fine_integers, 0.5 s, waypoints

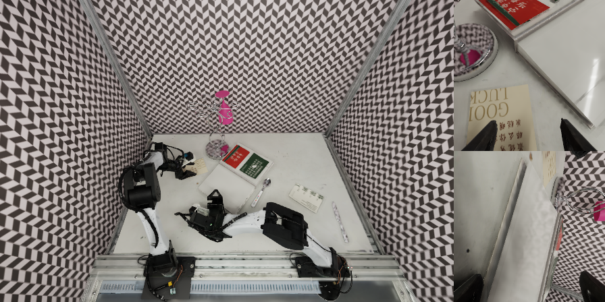R 266 123 51, 91 -1 -41, 41 2 91, 90. L 429 252 68, 23 -76 -60, -97 -24 -7, 64. Camera -108 61 881, 63 1 -78, 0 -100 -1
26590,12337,5081,15030,15203,9591,8973,42897,25218,6824,18975,-15307,10036,6362

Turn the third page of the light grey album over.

27610,12344,5746,15305,14940,9674,8992,42900,25219,6832,18974,-15310,10039,6486
